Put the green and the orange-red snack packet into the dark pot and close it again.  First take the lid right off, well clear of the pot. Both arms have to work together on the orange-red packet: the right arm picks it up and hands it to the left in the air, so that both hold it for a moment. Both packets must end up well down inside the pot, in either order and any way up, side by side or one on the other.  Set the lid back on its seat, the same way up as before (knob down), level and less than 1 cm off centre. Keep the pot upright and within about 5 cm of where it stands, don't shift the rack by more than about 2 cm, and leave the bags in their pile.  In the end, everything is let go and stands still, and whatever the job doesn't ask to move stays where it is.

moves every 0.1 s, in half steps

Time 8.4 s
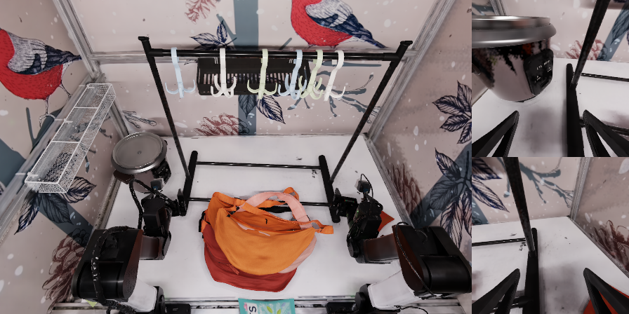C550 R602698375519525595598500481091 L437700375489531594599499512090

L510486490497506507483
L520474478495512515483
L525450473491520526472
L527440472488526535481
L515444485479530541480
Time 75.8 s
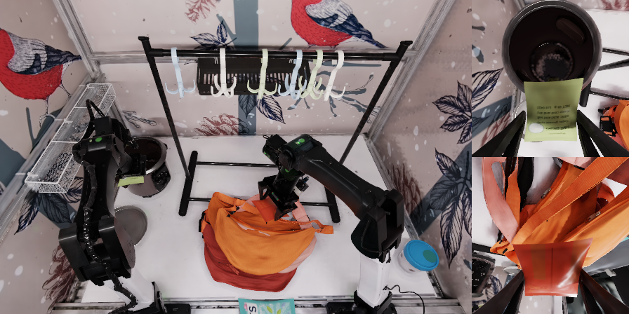C550 R525681346469593479551498414072 L414670377490590542599506512070

L485490599511524504490
L485500601509518502490
L484510597504512501490
L485510591504510501490
L487530582502506500490
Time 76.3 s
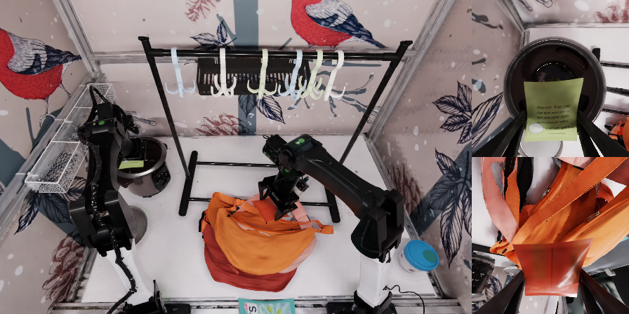C550 R525681346470593479551497414072 L410671394491589544600507506070

L489548571498504498490
L494538552
L496552544498502498490
L499560535498500498490
L500546533
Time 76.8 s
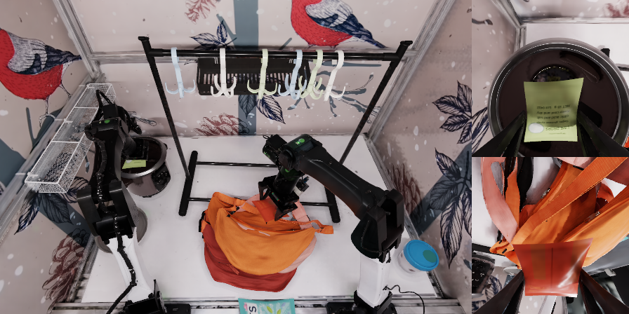C550 R525681346470593479551497414072 L408680400492592539600506506070

L501558535500498498490
L499560535500498498490
L498550533
L498548533500500500490
L498544531
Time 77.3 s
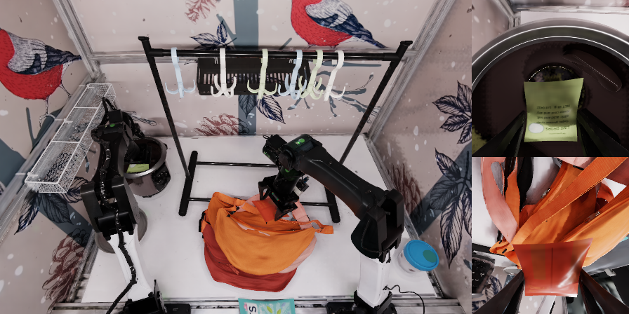C550 R525681346470593479551497414072 L408689401494593536600504507070

L500536531
L499534529502500502490
L499532529
L499532529502498500490
L499530527
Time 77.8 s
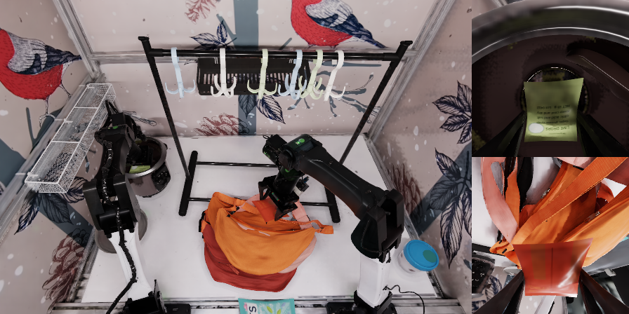C550 R525681346470593479551497414072 L408693403494594534600504508070

L499530525
L499528527502500502490
L499528525
L500524522
L500516522
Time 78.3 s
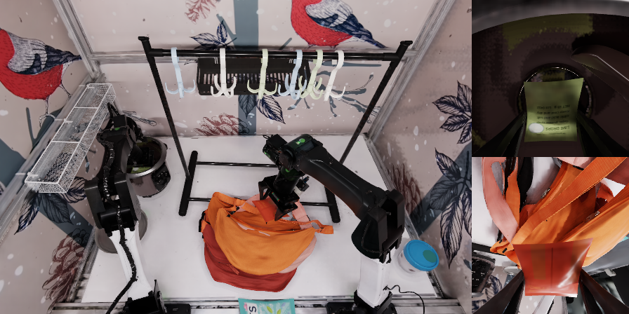C550 R525680346469593479551498414072 L408697403494594533600504509070

L500510522
L500510522
L500510522
L502510520
L501504516
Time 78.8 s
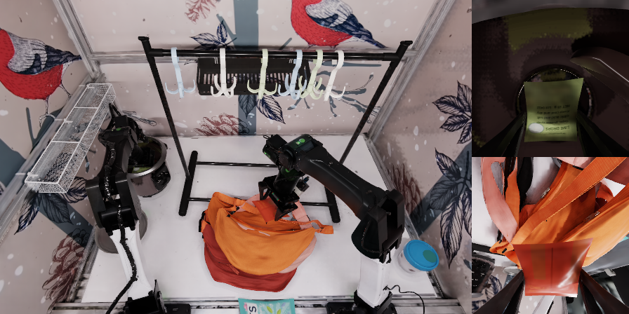C550 R525680346470593479551498414072 L408698404493594533600504509070

L499500515
L498500513
L498498511
L500498508
L501498506
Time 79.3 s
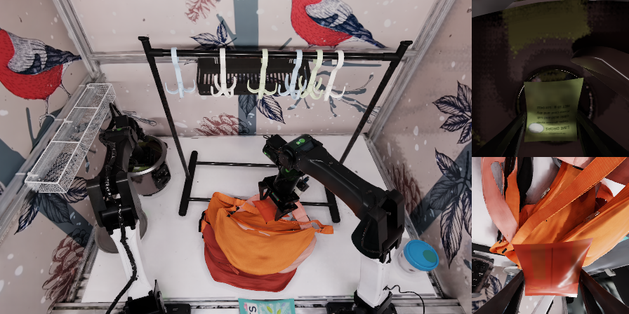C550 R525680346470593479551498414072 L408698406493594534600504509070

L500498502
hold
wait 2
L500496500
L500496500500500500514
L500496500500500500510
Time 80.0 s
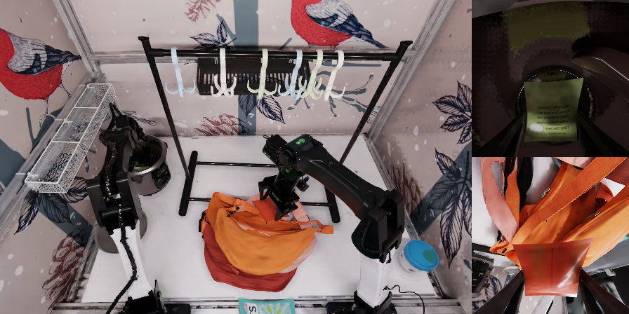C550 R525680346470593479551498414072 L408698406493594534600504509070

L500496500500500500508
L500496500
L500490500
L500484500502502500500
L502468498504502501500
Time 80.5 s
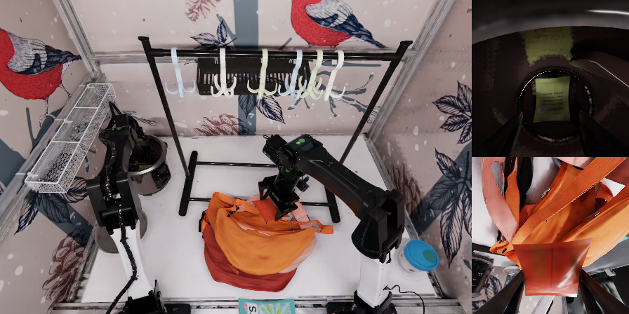C550 R525680346470593479551498414072 L408697406493593535600505509079

L501452494506504501500
L504418487511506502500
L506392476511508502500
L511370453513510502500
L516354434513510502500
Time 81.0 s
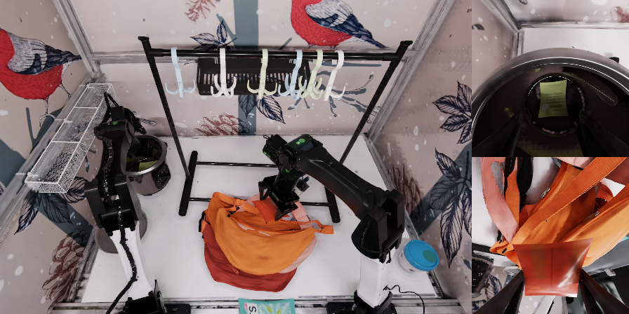C550 R525680346470593479551498414072 L408685407491590543600507507079

L521378408508508500500
L522412394504508499500
L524452393495506497500
L527478395493504495500
L527490397494502491500
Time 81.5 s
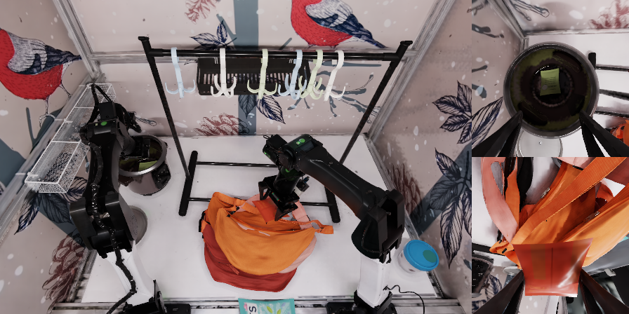C550 R525680346470593479551498414072 L413670393492588547600507504079

L530494392496500491500
L540484403501496484500
L550478413506492478500
L555482424507492474500
L564492429506488468493
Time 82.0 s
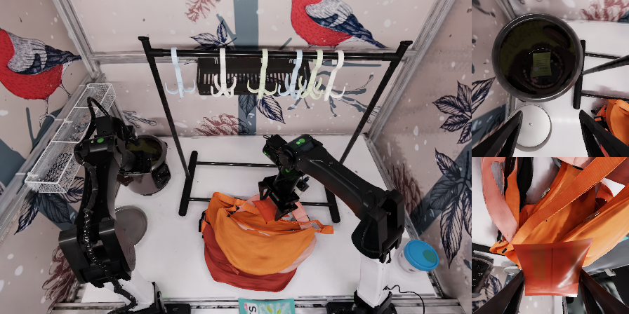C550 R525680346470593479551498414072 L420668377498587548600499507077

L575494433505486464493
L578496438505486464500
L582494437507486460500
L579494436507484460500
L574496439505484460500
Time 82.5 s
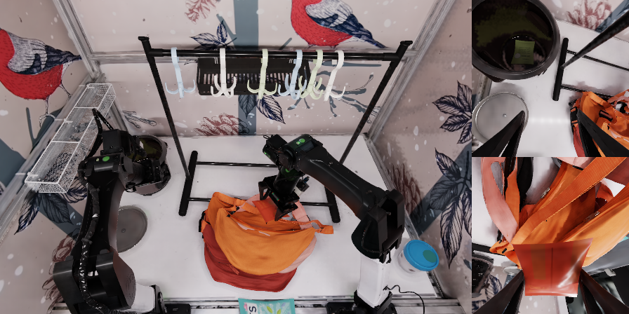C550 R525680346470593479551498414072 L434667367510584553597479515072

L578496438505484460493
L578498438504484458493
L574500439505484460500
L574498441505486460500
L576498442502486459500
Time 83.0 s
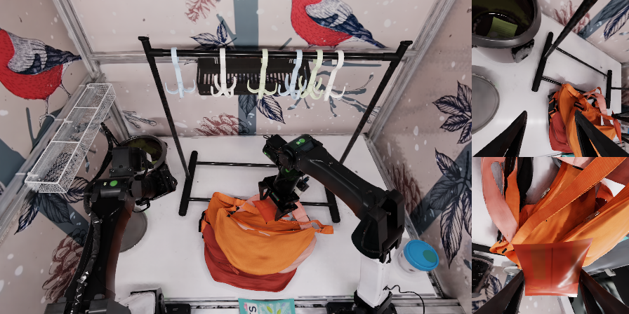C550 R525680346470593479551498414072 L448666357523578558589459520066

L573500445501486461500
L575502447498488460495
L578504448496492460495
L576506453494494460500
L577506455490498461500
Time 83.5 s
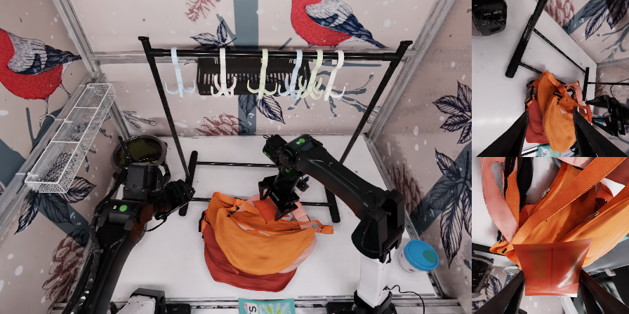C550 R525680346470593479551498414072 L464665348538570560577440522061

L578506458488500461500
L579506458488502461500
L581506458488504461500
L581504458488504461500
L580502460488504461500
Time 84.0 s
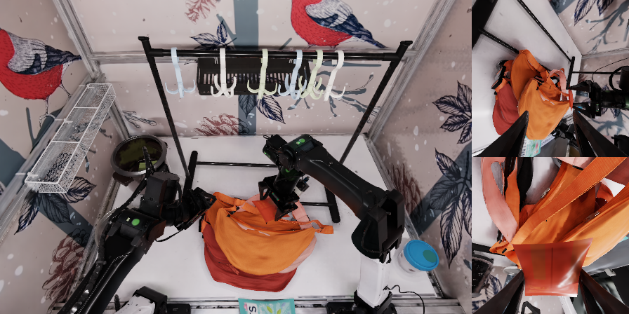C550 R525680346470593479551498414072 L482665341556564554564426522061

L580502462488504461500
L579502466489504463500
L575502469489504465500
L572506484492502469500
L562512496493498475500
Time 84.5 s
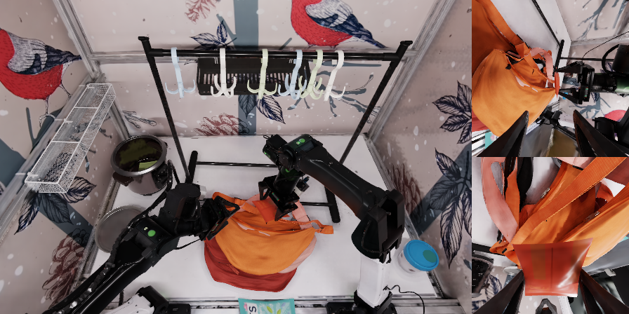C550 R525680346470593479551498414072 L499666334571554545549416523061

L554516506496496480500
L540514508497494484500
L529512513500494490500
L519512515501494494500
L515516513501494496500
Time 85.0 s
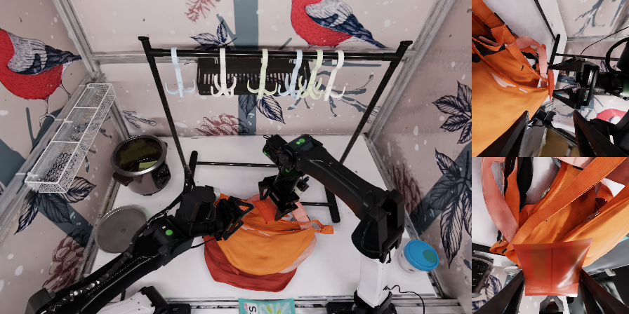C550 R525680346470593479551498414072 L509668336575549544542413524061

L510518510
L505520507
L503520507
L503522506
L503522504
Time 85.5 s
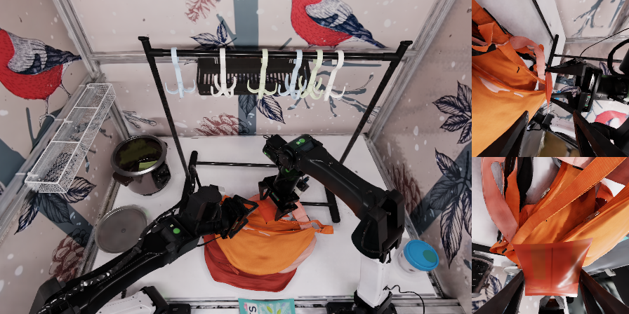C550 R525680346470593479551498414072 L512669338576547545541412524061

L498520500
L494516499
L491516498
L489516498
L489518496
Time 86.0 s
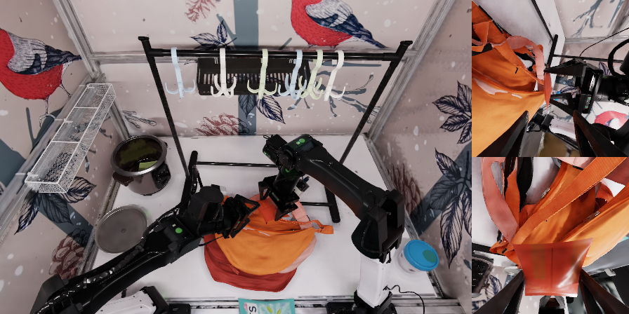C550 R525680346470593479551498414072 L513669338576547545540412524061

L489518496
L491514496
L491504498
L494500499
L496498499
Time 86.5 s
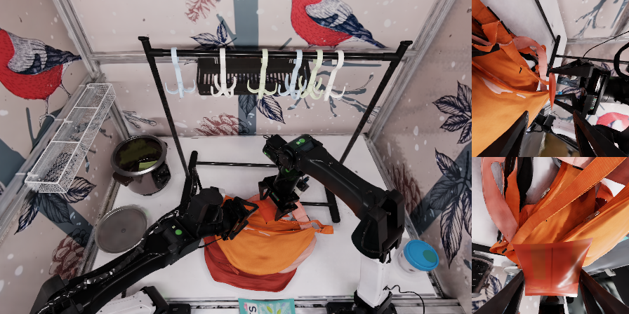C550 R525680346470593479551498414072 L512671338575548545541412525061

hold
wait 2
L514510508
L528516517
L546526528
L555526532
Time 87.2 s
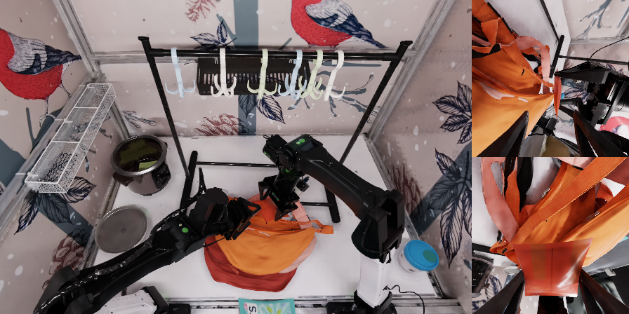C550 R525680346470593479551498414072 L515676340573552544544414527061

L548506527503502495500
L544490528507500493488
L542480528508500490488
L544482528508500490494
L539488525507500493500
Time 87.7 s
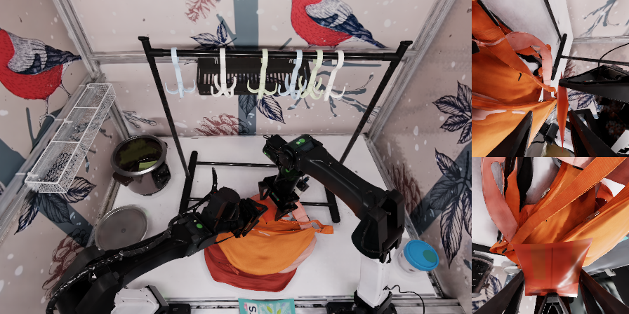C550 R525680346470593479551498414072 L521681343573552544544415527050

L530484519505500493500
L528480517505500493495
L527482515505500493495
L530488517505500493500
L529492515503500495500
